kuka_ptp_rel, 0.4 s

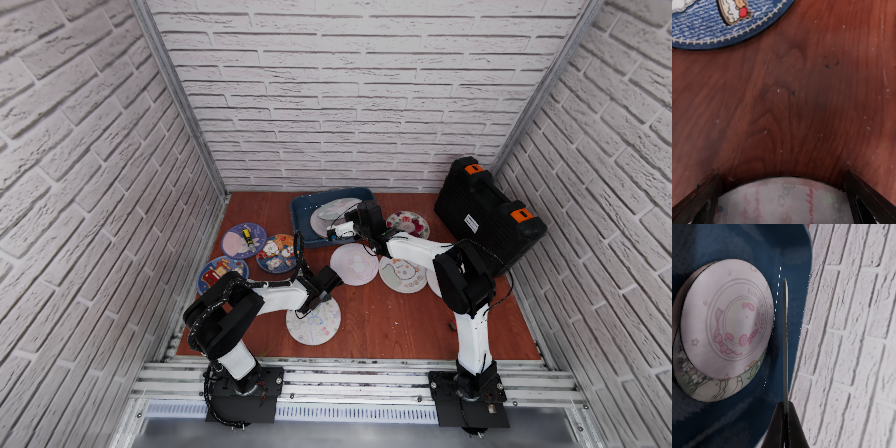R joints 34 120 84 10 5 -90, 504 24 143, 78 43 -46, 38 26 89, 2. L joints -43 94 41 -21 -27 -57, 267 159 14, 49 17 -86, 32 -95 0, 90. Camera -127 59 886, 63 1 -78, 2 -100 1

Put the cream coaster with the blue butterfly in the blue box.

R: PTP_REL {A1 -0.11, A2 9.56, A3 16.27, A4 -23.74, A5 0.31, A6 0.28}
R: GRIP(20.9)
L: PTP_REL {A1 -3.93, A2 -2.96, A3 -2.54, A4 -0.63, A5 1.60, A6 3.90}
L: GRIP(89.8)
